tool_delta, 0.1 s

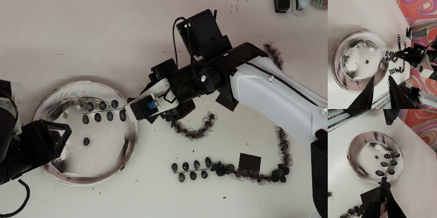R 9 757 293, -73 68 -10, -46 -38 81, 10. L -128 711 216, 51 66 56, 73 -68 13, 27. Camera 853, 7 94 35, 100 -7 0

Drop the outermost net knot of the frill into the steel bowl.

R501502498499499500490 L500500500500500500501
